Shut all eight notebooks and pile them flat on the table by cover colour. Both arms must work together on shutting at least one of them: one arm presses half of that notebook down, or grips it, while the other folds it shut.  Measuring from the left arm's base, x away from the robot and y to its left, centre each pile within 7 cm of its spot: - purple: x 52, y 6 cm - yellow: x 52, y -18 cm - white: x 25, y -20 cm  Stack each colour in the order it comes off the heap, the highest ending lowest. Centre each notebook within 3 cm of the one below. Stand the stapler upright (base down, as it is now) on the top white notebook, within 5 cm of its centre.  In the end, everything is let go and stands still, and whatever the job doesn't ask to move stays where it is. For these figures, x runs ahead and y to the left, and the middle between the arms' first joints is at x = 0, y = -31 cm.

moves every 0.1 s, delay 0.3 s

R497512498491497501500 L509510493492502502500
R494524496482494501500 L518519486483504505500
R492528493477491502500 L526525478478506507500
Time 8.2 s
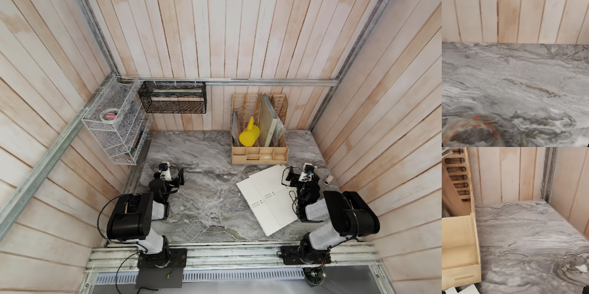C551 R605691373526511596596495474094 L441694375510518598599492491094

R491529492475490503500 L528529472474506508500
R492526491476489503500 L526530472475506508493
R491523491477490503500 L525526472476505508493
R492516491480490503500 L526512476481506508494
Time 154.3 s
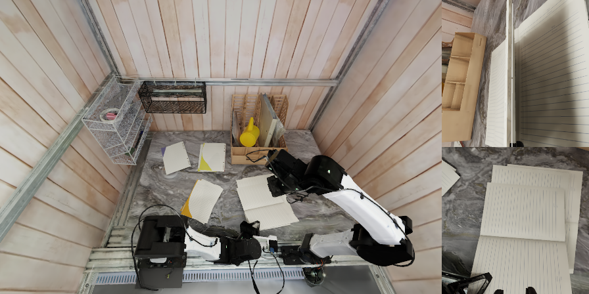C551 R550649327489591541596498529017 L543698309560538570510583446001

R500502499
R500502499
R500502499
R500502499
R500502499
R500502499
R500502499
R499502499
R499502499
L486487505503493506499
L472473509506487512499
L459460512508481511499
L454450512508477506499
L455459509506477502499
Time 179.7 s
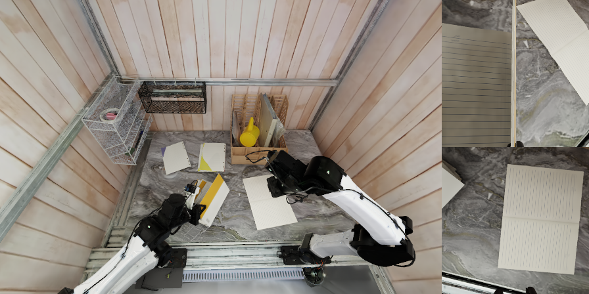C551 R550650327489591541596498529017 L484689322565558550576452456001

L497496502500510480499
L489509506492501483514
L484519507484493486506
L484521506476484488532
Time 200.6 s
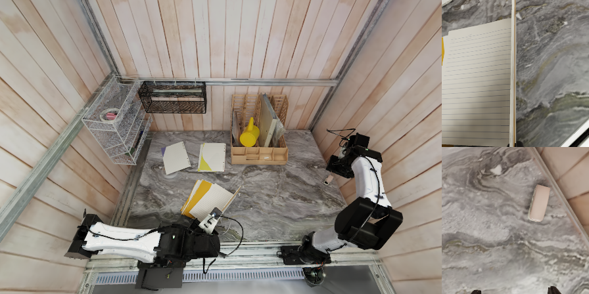C551 R634675360521592534587499451047 L493686305542568560578507438001

L495503495489510488499
L497503494490510489499
L499504494491510490499
L501505493491510490499
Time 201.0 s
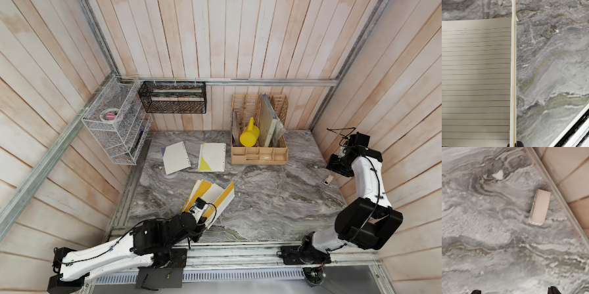C551 R634675361521591536587499451047 L486686308556566550576482437001

L502504493491510490499
L502500494493510488499
L503497495495511487499
L503495495498512486499
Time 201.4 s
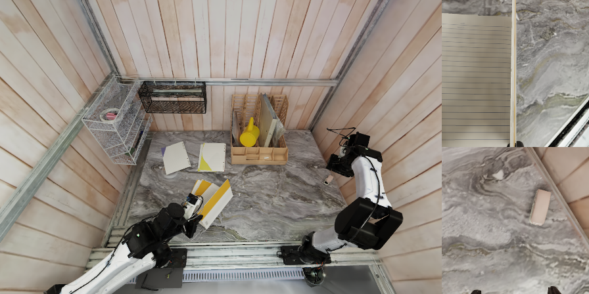C551 R634675361521591536587499451047 L482687311562564545574469441001

L504494494499513486499
L503496494499513485499
L503498494498514484499
L500502497498513484499
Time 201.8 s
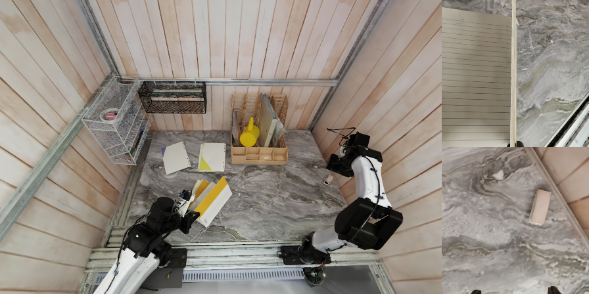C551 R634674361521591536587499451047 L479687314569559543571458443001

L498502499500513482499
L491511505490503480514
L484520511479494478506
L483525509466481481532
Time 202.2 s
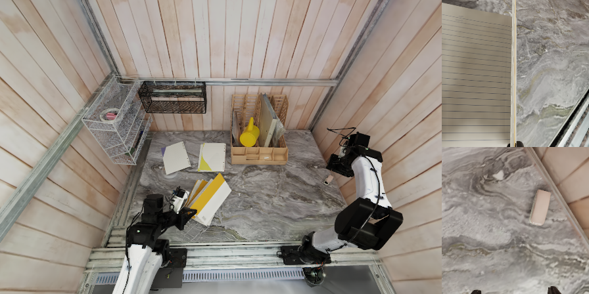C551 R634674361521591536587499451047 L475688317576551541565449444001

L484525507458472486527
L491514507465474490530
L492509512471476491513
L493512513475479492512
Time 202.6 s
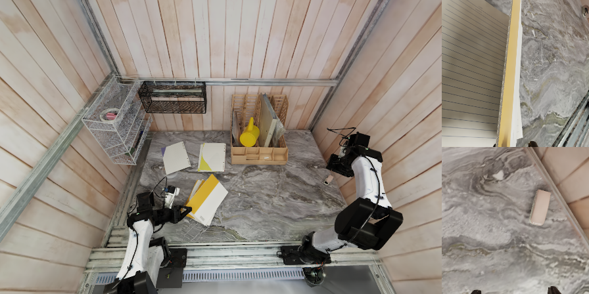C551 R634674361521591536587499451047 L467697322578549540561427470027

L492515513477482492506
L494522506477488493507
L496526498478493494500
L492519492485501496500
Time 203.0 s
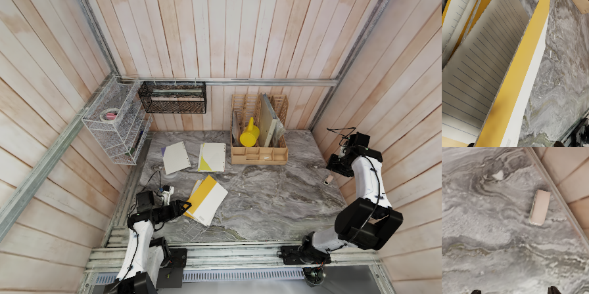C551 R634674361521591536587499451047 L464699327571554546559420503052

L487510489492507498500
L474500503495502498500
L466493517496497496500
L477492513497497496500
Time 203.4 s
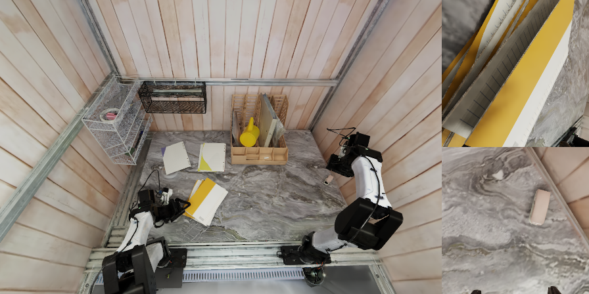C551 R634675361521591536587499451047 L461707327570560540555420524057

L493494503497500495500
L506496493497503495500
L509496492496502494500
L508496493496502494500
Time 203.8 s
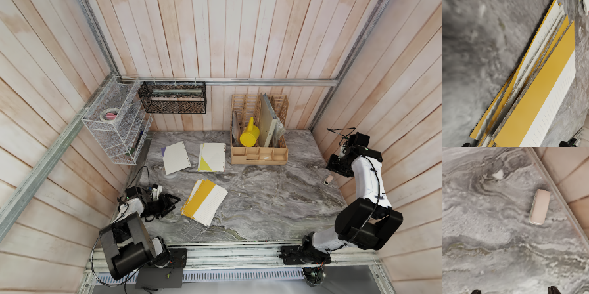C551 R634675361521591536587499451047 L449707333567561542554421529057

L508496494496502494500
L507496495497501495500
L505496497498501496500
L503497498
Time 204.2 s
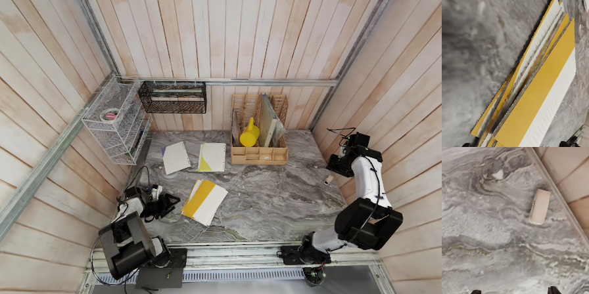C551 R634675361521591536587499451047 L450707332568561541554421529057

L502498500
hold
hold
hold
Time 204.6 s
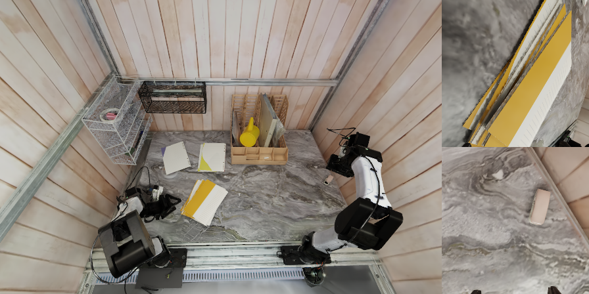C551 R634675361521591536587499451047 L451706331570560539552420530057

R511514508503505499500 L497487493497501500500
R522528516507510498500 L493472486495503500500
R531540520509514497500 L481469493499503510500
R536543525510516496500 L471474499504503520500
R530554513502514499500 L465483502507503531500
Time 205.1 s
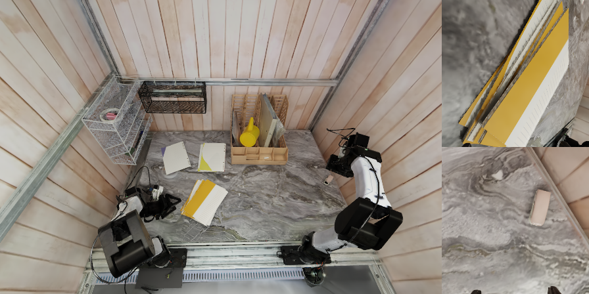C551 R634677361522591536586499450047 L451704331571559538551419530057

R521564499494511503500 L459488506509501538500
R513546495494507504500 L455489511513500542500
R510525498497505502500 L452488517516500545500
R508505503501503500500 L451485520518501546500
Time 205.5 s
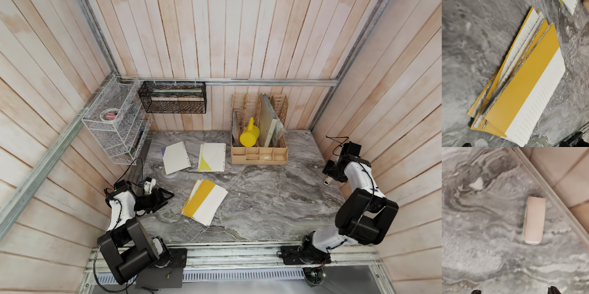C551 R640693364526590534580499440047 L443694334561567542565427522057

R507501505502502499500 L451481522519501546500
R506502503 L453477523520501546500
R506502502 L453474523520501547500
R505502501 L467480516517501537500
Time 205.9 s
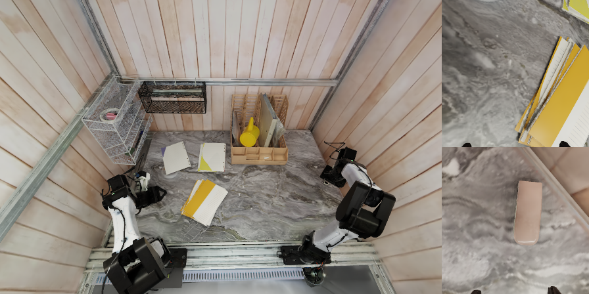C551 R641702362525593529578499437047 L432689337534578552588454512057

R504503500 L480490507513501527500
R502502501 L488498503508500517500
L489499503505499511500
L488498505504498509500
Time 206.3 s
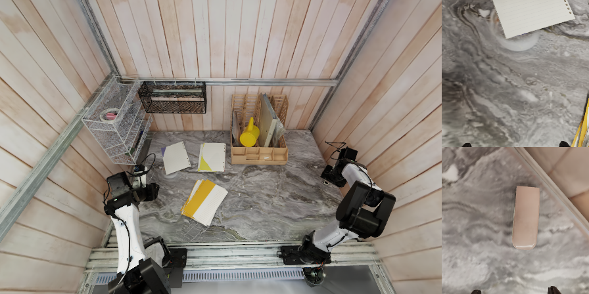C551 R642702362526592529577499436047 L424683341508575566599487502057

R501498501 L488498505503497507500
R501498501 L489498504503497507500
R501498501 L490499504503497506500
R501498501 L492499503503498505500
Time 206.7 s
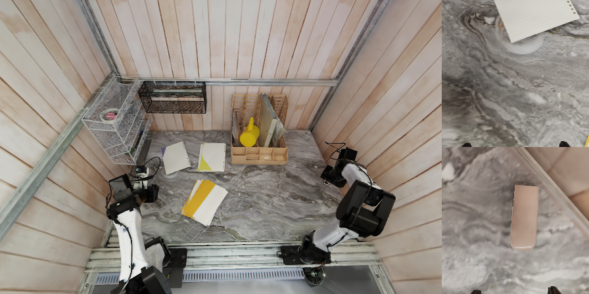C551 R642702362525592529577499436047 L424683341505573568600494499057

L494498503502498503500
L496497502
L498498501
hold
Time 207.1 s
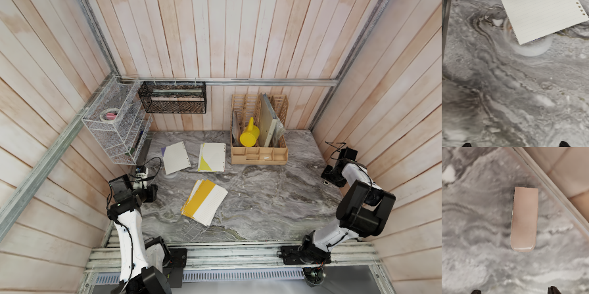C551 R643702363526592529577499436047 L422683342501573569600498501057

hold
hold
R507510508
R513519516
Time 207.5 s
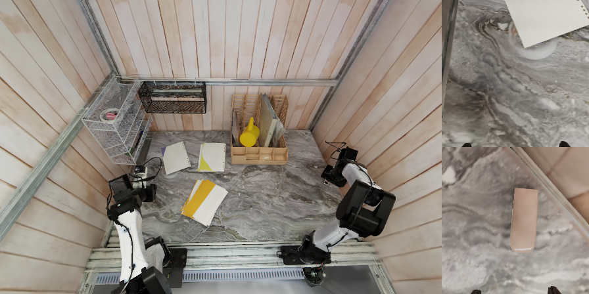C551 R643702363526592529577499436047 L421682342499572570600500502057

R512519516
R512519516
R511514516
R512511516503499498500
R509513513
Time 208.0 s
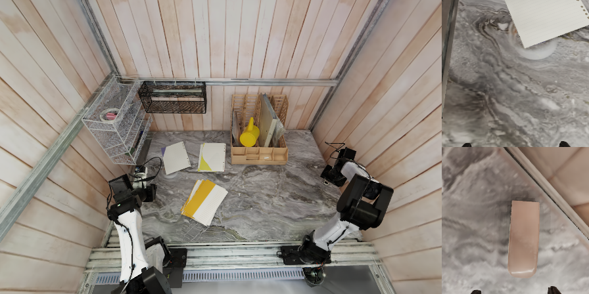C551 R646708365525593527576498435047 L421682342499572570600500502057

R505513510
R504512509
R503509506
R502507505
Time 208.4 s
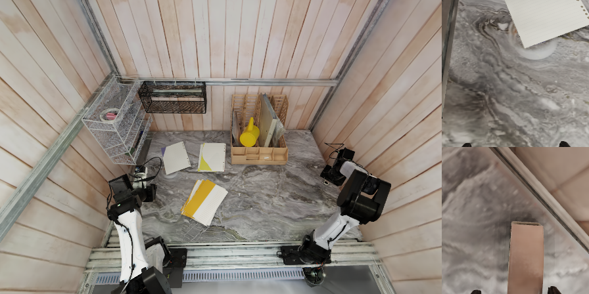C551 R649712369526593528576498435047 L421682342499572570600500502057

R501507504
R501509504
R501512503
R501512503
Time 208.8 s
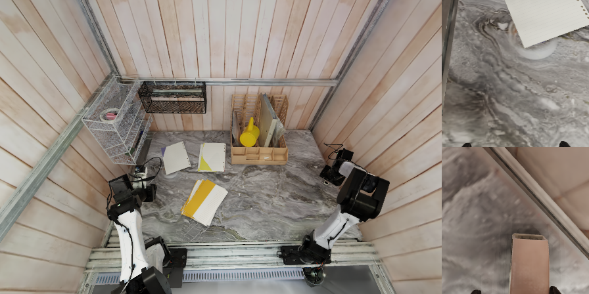C551 R650715371526592529576498435047 L421683342499572570600500502057

R500509502500499501467
R499506501500499501467
R498504501500499501482
R498503500500499501491
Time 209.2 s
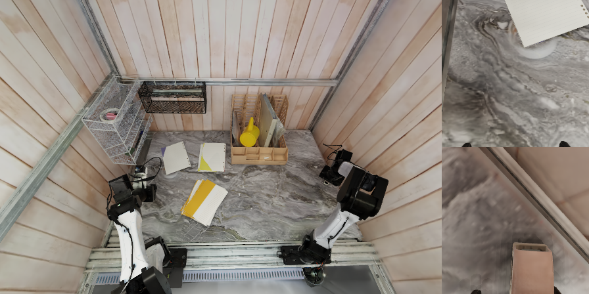C551 R651717372527592529576498435040 L421683342499572569600499502057

R498503500500498501491
R498503500500499501491
R498503500
R498503500
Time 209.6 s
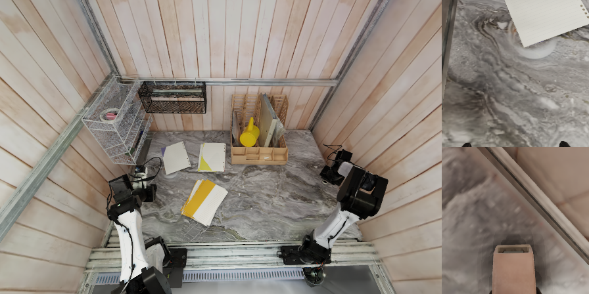C551 R651718372527592529576498435023 L421683342499572569600499502057

R498503500
R498503499
R498503499
R498503499
R498503499
R498503499
R498503499
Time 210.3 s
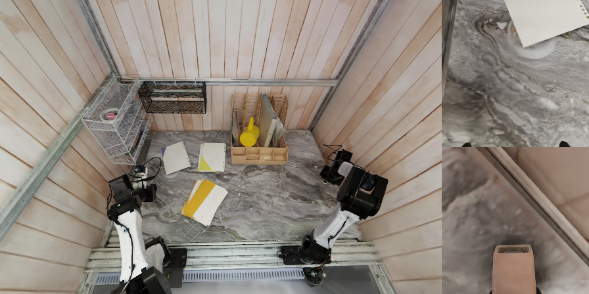C551 R651718372527592529576499435023 L421683342499572569600499502057

R498503499
R498503499
R498502499
R498502498
R499502498
R499502498
R486486491497497502490
R473469484494493504490
R452459481494484503490
R436450484497475501490
R423450490502468499490
R418456491503465499490
R417464489502466499490
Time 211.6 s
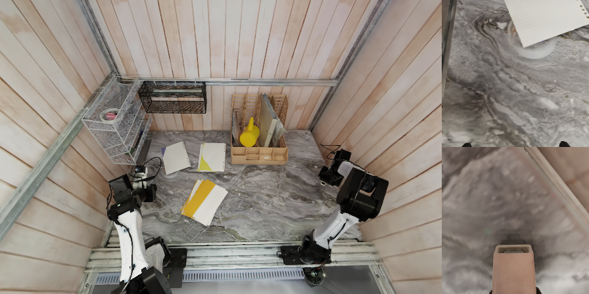C551 R643714368521594526581498441023 L421683342499572569600499502057

R417468488502467499490
R418470489503469499490
R419471490504471499490
R420474490505473499490
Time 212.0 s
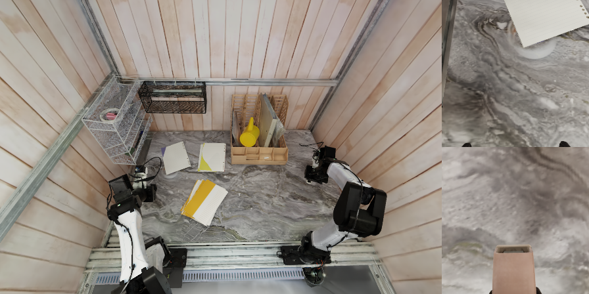C551 R616705367509594532597500474023 L421683342499572569600499502057

R419478490506474499490
R418481487506475499490
R419482487506475500490
R419482488506475500490
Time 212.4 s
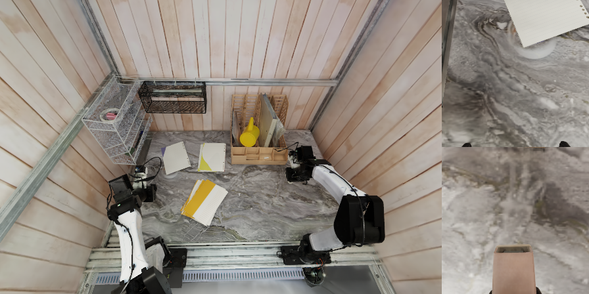C551 R587700364496594535600500509023 L421683342499572569600499502057

R419482490506475501490
R417482494506476501490
R415482497507477502490
R415483495507480503490
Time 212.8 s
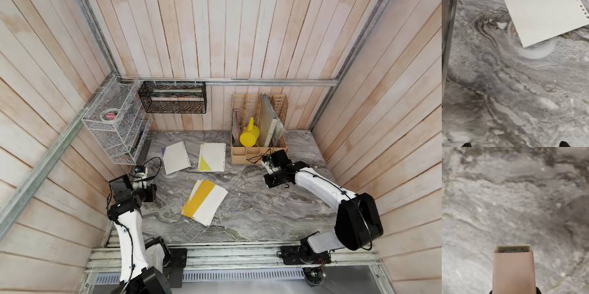C551 R558700357484594531591501542023 L421683342499572569600499502057

R415486493507482504490
R416489488507484504490
R417492485506486503490
R417494483506487503490
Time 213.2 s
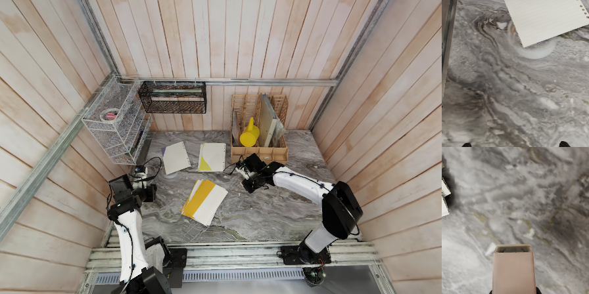C551 R531702352476594524574501567023 L421683342499572569600499502057

R418495483506487504490
R428495488506489505490
R436494494507491506490
R454493502507496507490
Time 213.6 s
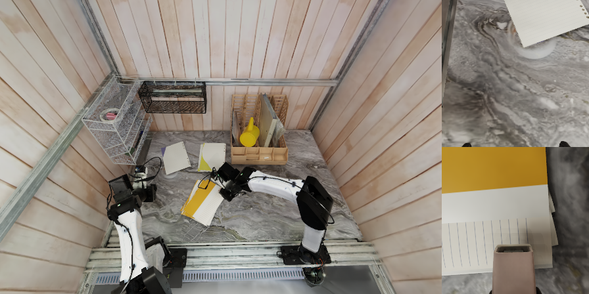C551 R503707344472594518558502581023 L421683342499572569600499502057

R467494507507498508490
R485498507505500505490
R495503506504501502490
R498500504503501501490
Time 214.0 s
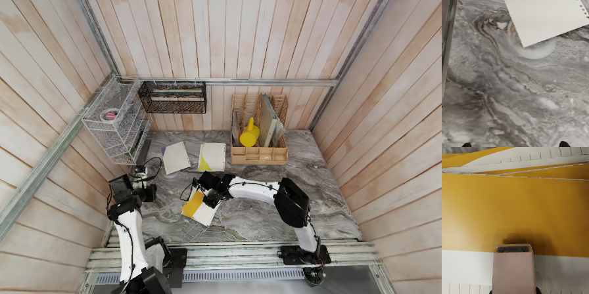C551 R486713339469594516549501587023 L421683342499572569600499502057

R500499503503501500490
R501499502
R502499502
R502499502
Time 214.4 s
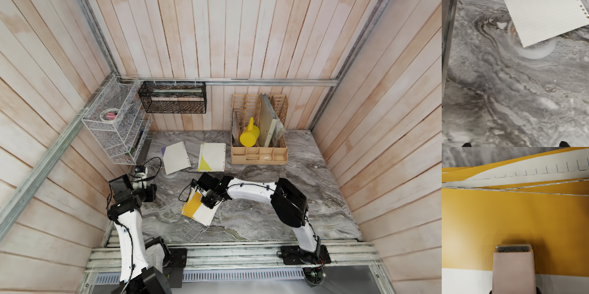C551 R484714339466592517548501587023 L421683342499572569600499502057

R502499502
R502499502
R502499502
R502499502
R502499502
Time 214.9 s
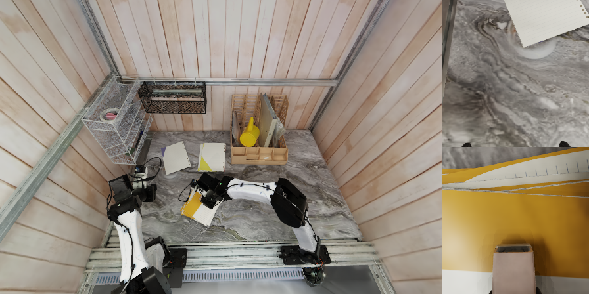C551 R484714339466592518548501587023 L421683342499572569600499502057

R502499502
R502499501
R502499501
R502499501
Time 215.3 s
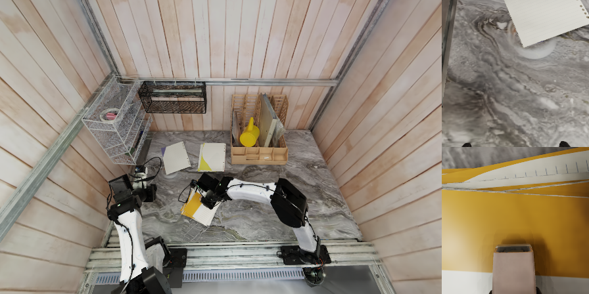C551 R483714339466592519548500587023 L421683342499572569600499502057

R502499501
R502499501500501500523
R502499501500501500523
R500499500500500500516
R495494500
R494493500499500503500
R494493500499500503500
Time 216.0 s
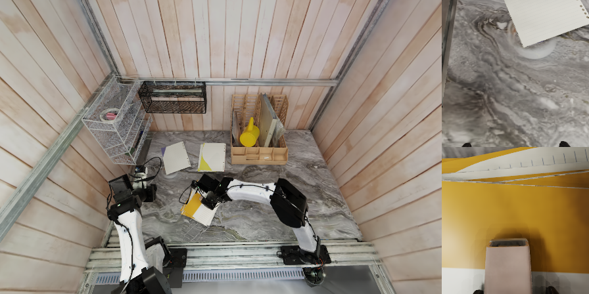C551 R485716339469593520549498587044 L421683342499572569600499502057

R503477495499500503509
R512460490500499503509
R524447484500499503508
R532439480500500503500
R539445477
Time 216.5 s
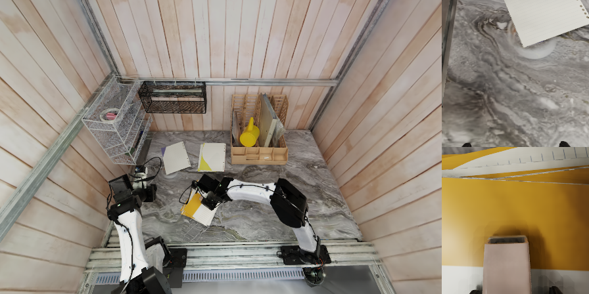C551 R486715339470593520549498587051 L421683342499572569600499502057

R543456474
R547465472
R548468471498499498500
R533477478
